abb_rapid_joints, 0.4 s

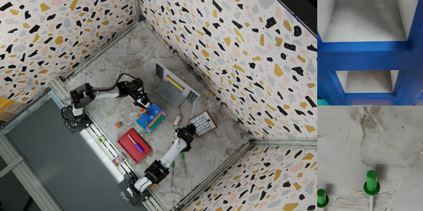R joints 8 125 103 -84 19 -50, 359 -313 77, -21 -36 -91, 87 -50 -1, 35. L joints -20 113 64 3 54 39, 381 30 102, 13 -90 -41, -99 -14 -1, 33. Camera 289 -169 1508, 10 12 -99, 76 -65 0
T_ROB_R: MoveAbsJ [7.8,125.4,102.5,-84.4,18.7,-49.6], vmax, fine, tool0;
T_ROB_R: g_MoveTo 35.1;
T_ROB_L: MoveAbsJ [-19.7,113.4,64.4,3.3,53.8,39.2], vmax, fine, tool0;
T_ROB_L: g_MoveTo 32.6;

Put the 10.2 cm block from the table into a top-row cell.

T_ROB_R: g_MoveTo 36.1;
T_ROB_L: MoveAbsJ [-10.1,105.0,50.1,10.8,52.8,37.9], vmax, fine, tool0;
T_ROB_L: g_MoveTo 45.6;
